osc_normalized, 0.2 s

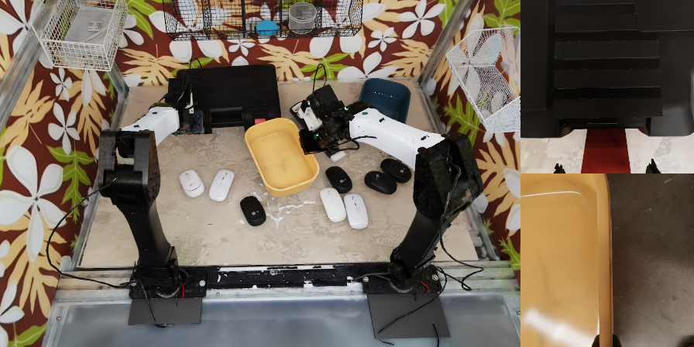R 358 -81 113, 32 31 -90, 32 -93 -20, 5. L 478 275 83, 55 3 -84, 3 -100 -2, 46. Camera -186 44 869, 52 1 -86, -2 -100 -2

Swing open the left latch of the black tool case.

[0.000, 0.000, 0.000, 0.000, 0.000, 0.000, 1.00, 0.002, -0.003, -0.004, 0.000, 0.000, 0.000, 0.05]
